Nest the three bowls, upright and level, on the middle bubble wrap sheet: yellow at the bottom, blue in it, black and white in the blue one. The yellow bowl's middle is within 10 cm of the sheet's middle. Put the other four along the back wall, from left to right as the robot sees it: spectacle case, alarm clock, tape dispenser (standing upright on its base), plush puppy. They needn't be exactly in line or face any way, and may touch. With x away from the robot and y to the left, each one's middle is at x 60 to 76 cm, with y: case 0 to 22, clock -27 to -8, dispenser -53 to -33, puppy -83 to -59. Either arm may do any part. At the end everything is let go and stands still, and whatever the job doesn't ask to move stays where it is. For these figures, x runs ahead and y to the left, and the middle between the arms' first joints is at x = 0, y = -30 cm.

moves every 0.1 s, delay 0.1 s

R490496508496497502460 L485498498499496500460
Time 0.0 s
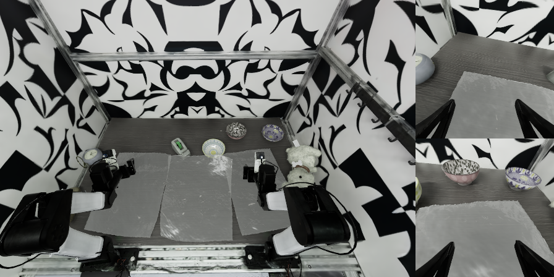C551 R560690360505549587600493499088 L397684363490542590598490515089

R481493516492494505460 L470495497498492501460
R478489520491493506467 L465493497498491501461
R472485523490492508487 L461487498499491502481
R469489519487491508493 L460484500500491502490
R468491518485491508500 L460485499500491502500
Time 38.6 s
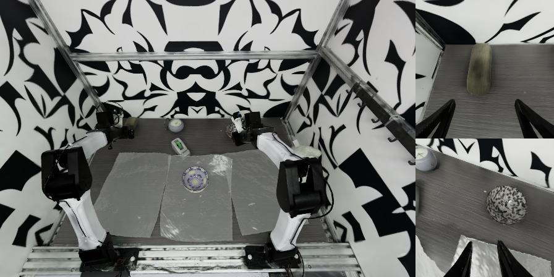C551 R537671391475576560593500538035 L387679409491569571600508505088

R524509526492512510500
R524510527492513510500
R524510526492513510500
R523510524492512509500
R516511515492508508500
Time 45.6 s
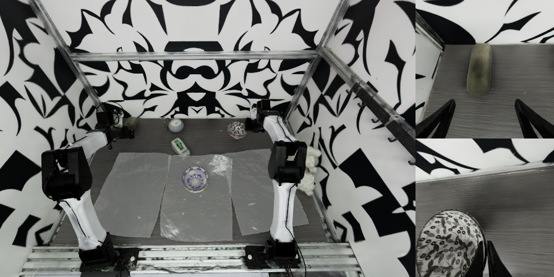C551 R557682414482584551598520500005 L387679409491569571600508505088

R498457505509499501496
R498460505509499501496
R498467505508499501496
R498481504505499501496
R497495504
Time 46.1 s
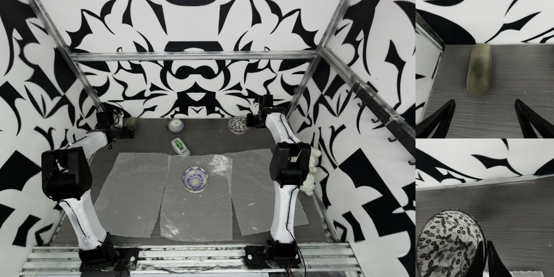C551 R557672414483581556598520501005 L387679409491569571600508505088

R498505503
R499508501
R499509501
R499508501
R500508501
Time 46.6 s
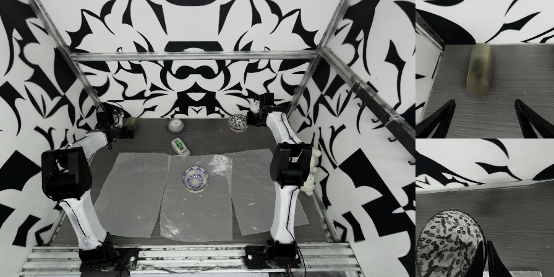C551 R557669415482579558598521503005 L387679409491569571600508505088

R500508501
R500509500
R500508500
R500508500
R500508499
R500506499
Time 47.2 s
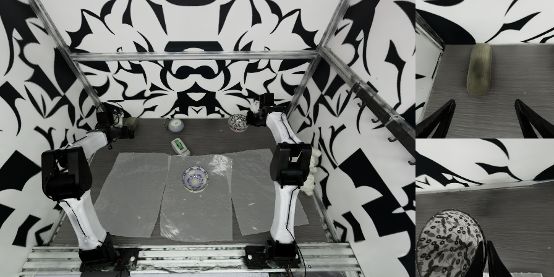C551 R557670415481579558598521503005 L387679409491569571600508505088

R501503499
hold
hold
R490499488500498500496
R480496476500495500496
R475491468500494500496
